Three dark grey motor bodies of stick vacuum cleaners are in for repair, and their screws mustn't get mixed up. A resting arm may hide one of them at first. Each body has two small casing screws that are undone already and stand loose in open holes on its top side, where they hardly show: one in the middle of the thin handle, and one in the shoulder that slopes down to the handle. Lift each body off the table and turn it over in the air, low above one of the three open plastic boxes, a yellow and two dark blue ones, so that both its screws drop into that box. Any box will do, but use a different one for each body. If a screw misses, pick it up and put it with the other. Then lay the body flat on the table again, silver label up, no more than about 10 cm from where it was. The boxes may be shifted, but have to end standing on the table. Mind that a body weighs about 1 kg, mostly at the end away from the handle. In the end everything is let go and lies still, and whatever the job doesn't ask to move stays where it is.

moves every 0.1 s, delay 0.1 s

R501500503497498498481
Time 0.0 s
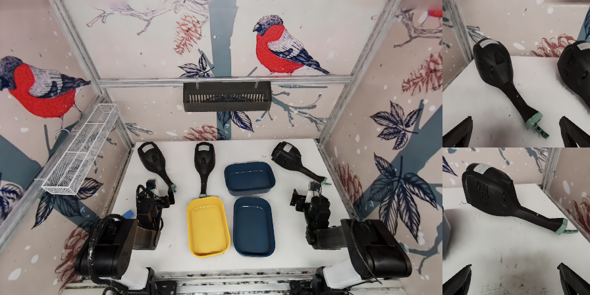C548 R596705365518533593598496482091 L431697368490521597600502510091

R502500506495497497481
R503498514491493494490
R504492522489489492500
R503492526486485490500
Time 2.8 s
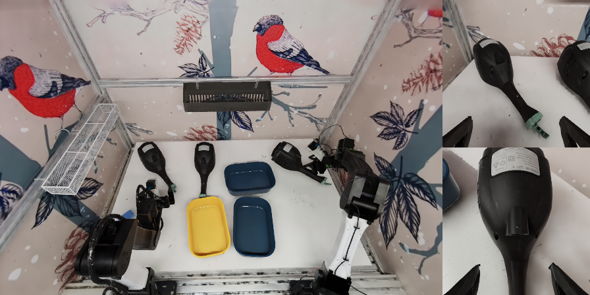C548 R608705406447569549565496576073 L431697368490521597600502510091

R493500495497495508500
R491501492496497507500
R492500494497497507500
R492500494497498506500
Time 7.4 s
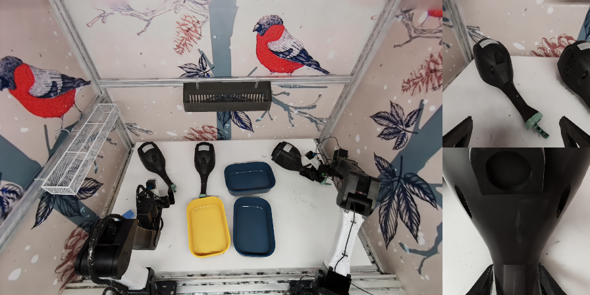C548 R609724407439565546562502579045 L431697368490521597600502510091

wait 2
R499491499501500501490
R498482499502500502490
R494470499503500504490
R490457499504500505490
R482441499505501506490
R476424499507502506490
R479425501509501505490
R482428508513499504490
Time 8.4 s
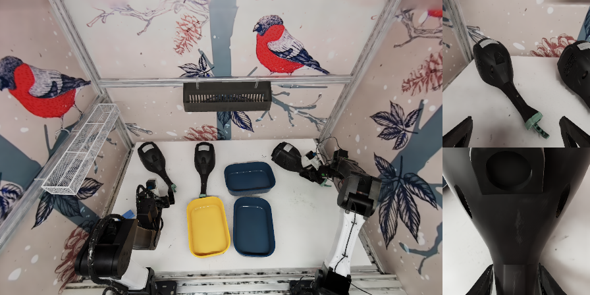C548 R607722404439567543565511575045 L431697368490521597600502510091

R475416513514502501490
R478418514515502502490
R481420515517500501490
R485424518521497502490
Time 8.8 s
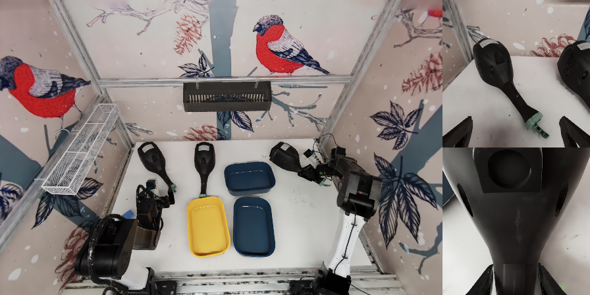C548 R603719401443571540569516571045 L431697368490521597600502510091

R490427519523496504490
R491427519523496503490
R491427519523496503490
R492428519523496503490
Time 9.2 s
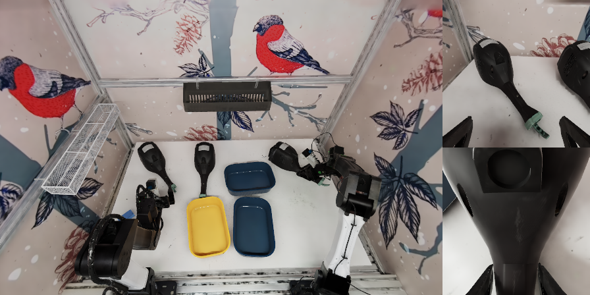C548 R602719401443572539570517570045 L431697368490521597600502510091

R491429519523495503490
R479414518521500501490
R479422517519500502490
R475426515514506499490
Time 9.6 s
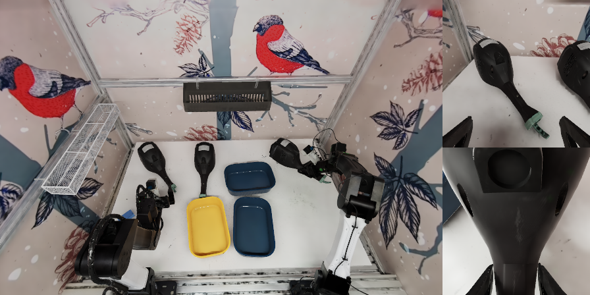C548 R601710402446572544572512569045 L431697368490521597600502510091

R475436515509512497490
R480451512505519495490
R485458513503524494490
R490461516506528494490
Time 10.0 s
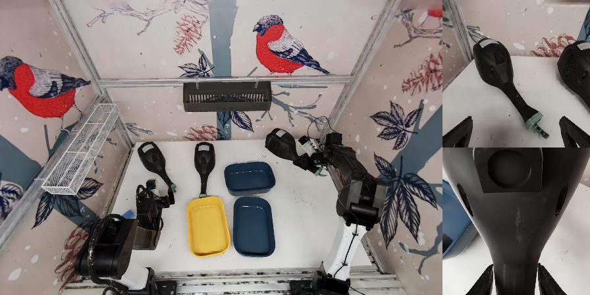C548 R593697403451573548577509564045 L431697368490521597600502510091

R495458520510530493490
R497454524515532493490
R497448529521533493490
R497444535527533495490
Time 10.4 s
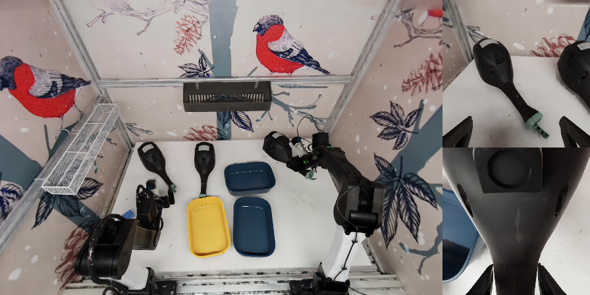C548 R584697397469583546591511541045 L431697368490521597600502510091

R497439539531534496490
R505439543532527496490
R514439547532521496490
R520439548532515495490
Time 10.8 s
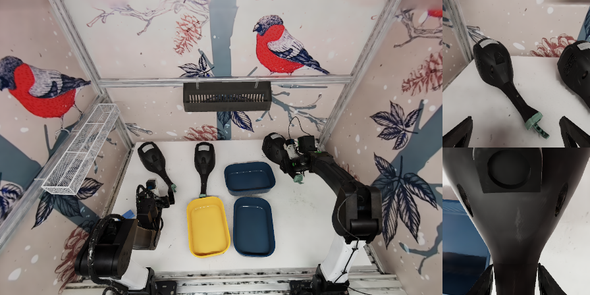C548 R576697394481585550597508522045 L431697368490521597600502510091

R522439548531513494490
R522440546531511493490
R521441545530510493490
R519442544530509494490
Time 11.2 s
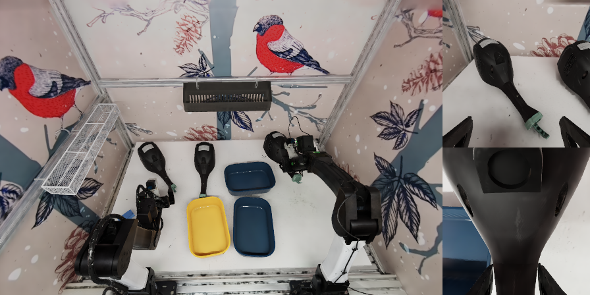C548 R577696395484584552598508517045 L431697368490521597600502510091

R509443542532515496490
R497447539533520499490
R489455535533525502490
R480463530531525505490
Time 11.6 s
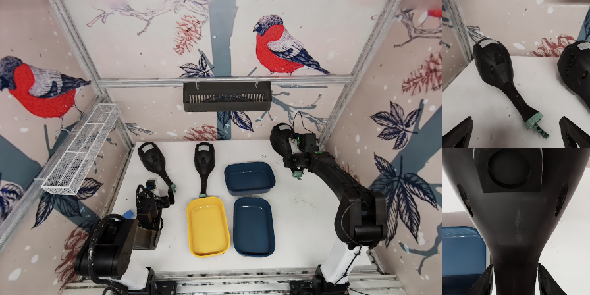C548 R579688398495576564600503505045 L431697368490521597600502510091

R478469528531525507490
R482470527531527509490
R489467527534529510490
R494461529536532511490
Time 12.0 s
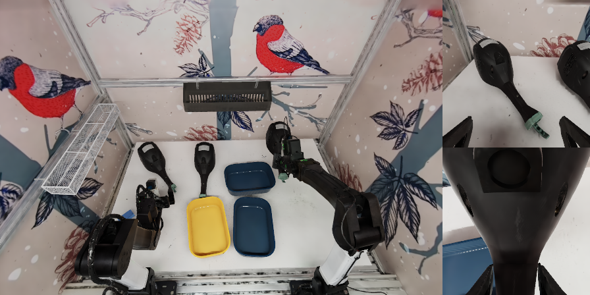C548 R567689398500570571599509491045 L431697368490521597600502510091

R497456530539533512490
R497453530541533513490
R496456528541533514490
R496462524539532515490
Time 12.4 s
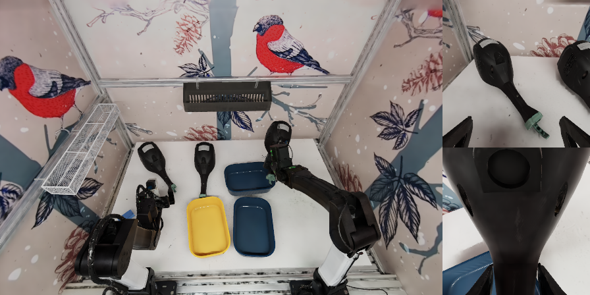C548 R560687399507559581594522475045 L431697368490521597600502510091

R497470521537532515490
R499479518535532515490
R500490515532533515490
R501498511529532515490
